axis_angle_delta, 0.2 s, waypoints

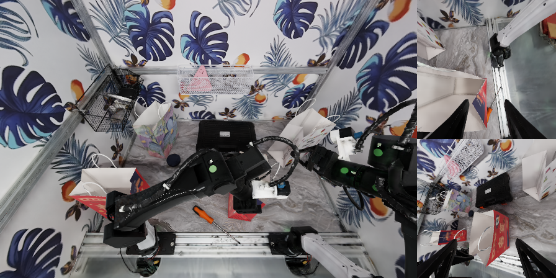R 185 -232 398, 70 40 -59, -5 -80 -59, 94. L 93 -89 308, -7 -57 -82, -99 12 0, 60. Camera -55 58 798, 63 0 -78, 0 -100 0

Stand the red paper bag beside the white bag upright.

right position: 0.0 0.0 0.0
left position: -0.1 0.2 -0.3; rotation: 0.91 0.39 0.16 1.1; gripper: 6.0
